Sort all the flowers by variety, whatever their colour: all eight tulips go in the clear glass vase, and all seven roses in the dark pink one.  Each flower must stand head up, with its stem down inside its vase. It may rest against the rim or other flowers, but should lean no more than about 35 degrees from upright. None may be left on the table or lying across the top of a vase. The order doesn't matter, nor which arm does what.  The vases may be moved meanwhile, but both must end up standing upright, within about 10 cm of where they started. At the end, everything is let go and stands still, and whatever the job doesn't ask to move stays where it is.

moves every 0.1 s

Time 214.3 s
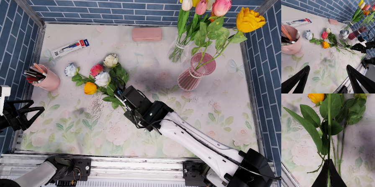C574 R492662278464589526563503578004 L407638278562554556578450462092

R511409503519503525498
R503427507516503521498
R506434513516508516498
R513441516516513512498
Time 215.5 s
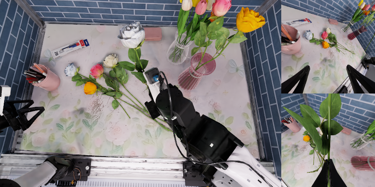C574 R510617290464558573588494548004 L407638278562554556578450462092

R530429519519517511498
R533426518521518512498
R536425521522519512498
R530434517519516511498
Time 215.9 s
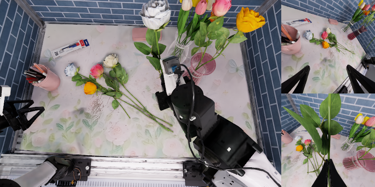C574 R519606296474547585594492533004 L407638278562554556578450462092

R536425519521518513498
R541421521523519513498
R536429516520515512498
R541425518522517512498
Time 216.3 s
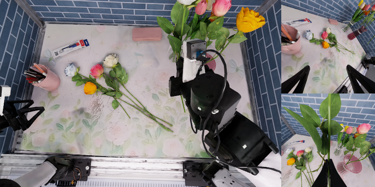C574 R529595304486535592598495517004 L407638278562554556578450462092

R545424519523517512498
R538433514521514510498
R542430517522515510498
R544430519523516509498
